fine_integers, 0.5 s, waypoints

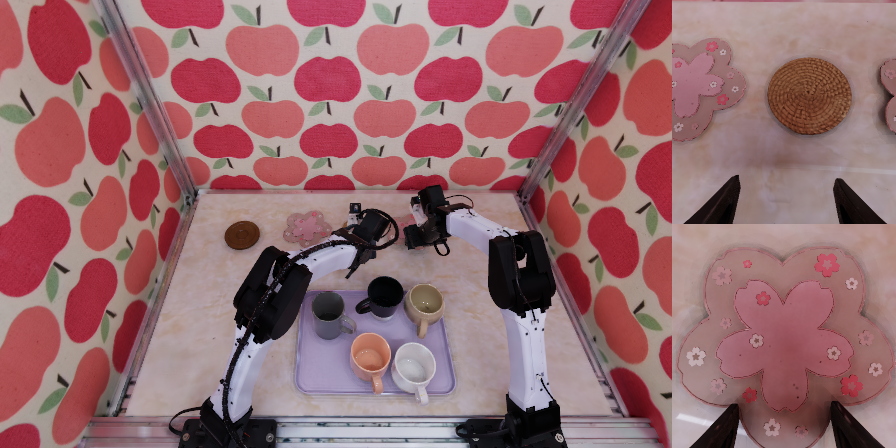R 520 -173 28, 39 10 -91, 22 -97 -1, 66. L 474 28 74, 68 3 -74, 4 -100 -1, 68. Camera -128 77 882, 64 0 -77, 0 -100 0
51961,-17311,2828,-30021,-3349,-6307,6627,47439,2770,7383,-29091,-496,-11331,6764

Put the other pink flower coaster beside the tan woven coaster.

52765,-17023,3852,-29910,-3237,-6998,6178,47438,2774,7439,-29060,-580,-11279,6698
